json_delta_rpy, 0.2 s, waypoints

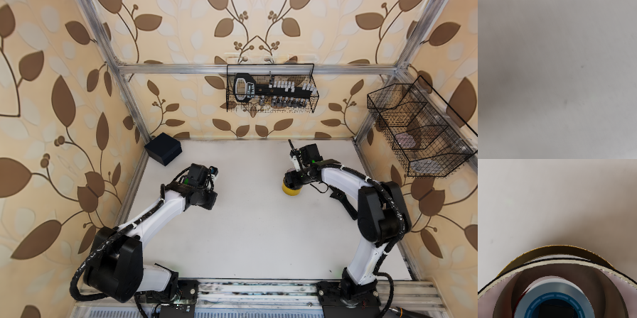R 422 -180 85, 45 16 -88, 34 -94 0, 80. L 305 182 120, 44 -20 -88, -41 -91 0, 22. Camera -138 55 888, 64 1 -77, 1 -100 -1

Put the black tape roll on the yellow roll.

{"right": {"position": {"x": 0.1, "y": 0.1, "z": -1.3}, "rotation": {"roll": -0.1, "pitch": 0.7, "yaw": 0.4}, "grip": 0.42}, "left": {"position": {"x": 0.7, "y": 0.4, "z": -0.7}, "rotation": {"roll": 0.2, "pitch": -0.1, "yaw": -0.3}, "grip": 0.22}}
